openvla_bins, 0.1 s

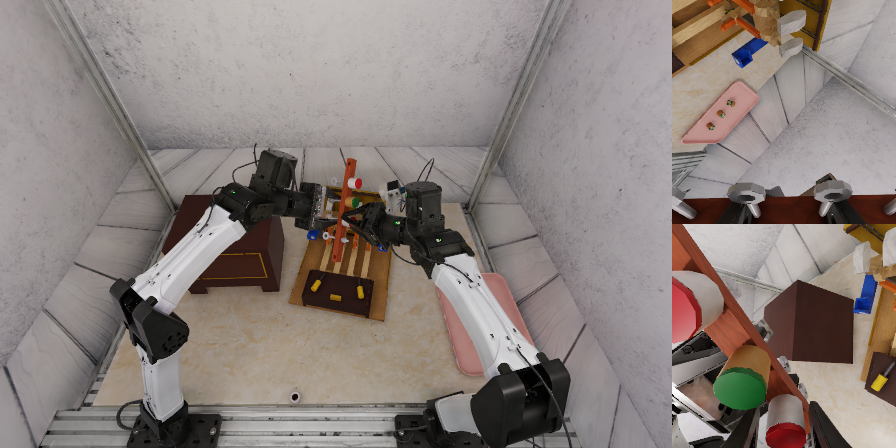R 34 -7 718, -80 -15 59, 44 53 73, 36. L 1 -33 740, 79 8 61, 15 -99 -7, 48. Camera 881, -1 -67 -74

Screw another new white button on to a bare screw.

128 128 128 129 128 127 76 128 128 128 128 128 128 13
